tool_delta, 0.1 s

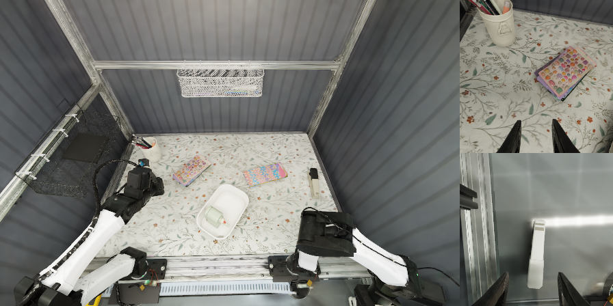R 446 793 -8, -1 92 -39, -100 -1 3, 52. L -310 692 414, -3 65 76, 99 -10 13, 29. Camera 876, 0 77 64, 100 0 0

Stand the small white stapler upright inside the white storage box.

R500502512494503509499 L500500500500500500501
